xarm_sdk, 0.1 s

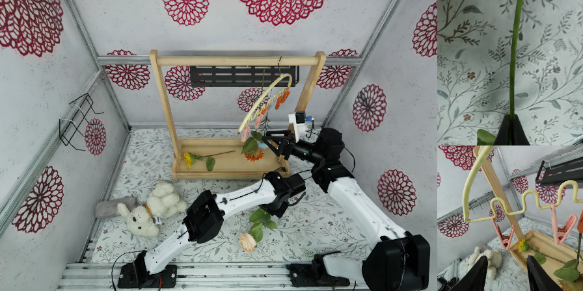R 351 -114 368, 49 87 -2, 80 -46 -40, 47. L 220 -155 77, 13 -10 -99, -64 -77 0, 4. Camera -122 59 891, 64 -1 -77, -1 -100 0
right.set_servo_cartesian([351.1, -113.7, 368.0, -92.4, -66.7, -27.3])
right.set_gripper_position(426)
left.set_servo_cartesian([219.7, -155.4, 76.9, -179.9, -9.3, -39.5])
left.set_gripper_position(33)

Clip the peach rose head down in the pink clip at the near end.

right.set_servo_cartesian([351.1, -113.8, 368.2, -92.3, -66.7, -27.4])
right.set_gripper_position(428)
left.set_servo_cartesian([223.2, -142.3, 94.4, -183.3, -17.9, -33.7])
left.set_gripper_position(0)
